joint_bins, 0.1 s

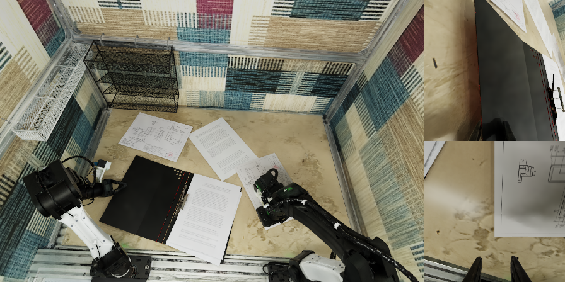R joints 33 71 46 -61 1 8, 170 -202 82, 6 2 -100, 41 -91 1, 27. L joints 42 118 58 -48 60 54, 296 375 24, 45 -75 -49, -25 -63 73, 18. Camera -110 11 967, 57 0 -82, 4 -100 3

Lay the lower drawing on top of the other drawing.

127 134 124 134 127 127 76 128 128 128 128 128 128 37
